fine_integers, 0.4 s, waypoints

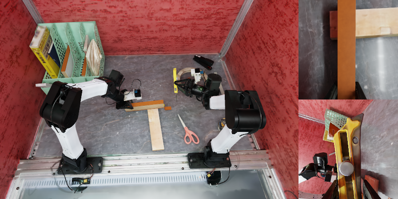R 363 -180 152, 51 84 -19, 18 -32 -93, 34. L 302 71 51, 0 -54 -84, -100 -1 1, 22. Camera -164 -1 848, 53 -3 -85, -4 -100 1
36324,-18012,15157,-17915,1960,-6239,3425,30155,7063,5104,19083,-18807,5463,2193

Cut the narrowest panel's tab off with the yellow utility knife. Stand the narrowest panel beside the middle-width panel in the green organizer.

30558,-22254,13183,-21023,3240,-7733,0,30163,7049,5107,19082,-18807,5465,0
